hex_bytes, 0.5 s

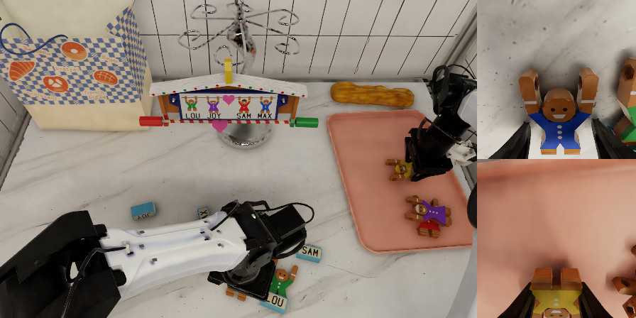R 413 685 433, -1 100 2, -3 2 -100, 44. L 11 699 179, -1 100 0, 94 1 -34, 62. Camera 714, 1 83 56, 100 -1 0

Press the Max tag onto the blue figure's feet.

8017FA7F7800800800FFF800800800800800800587
